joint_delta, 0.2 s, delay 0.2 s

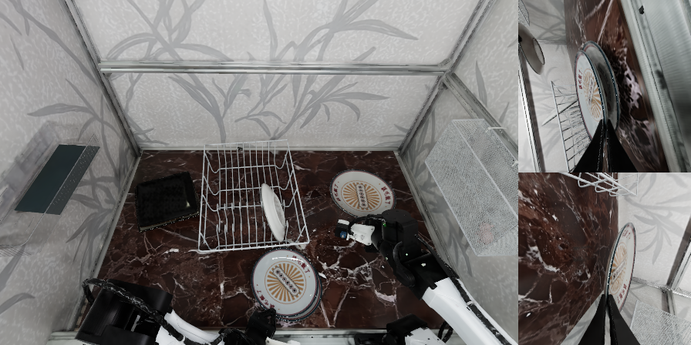R joints 19 48 36 -22 15 -75, 289 -254 186, 84 1 -55, 55 -8 83, 4. L joints -102 86 24 3 -54 35, 76 22 46, 73 -47 -50, -44 25 -87, 4. Camera -117 65 882, 64 -1 -77, 0 -100 1

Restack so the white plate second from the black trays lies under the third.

R500500500500500500496 L501531483584528513496
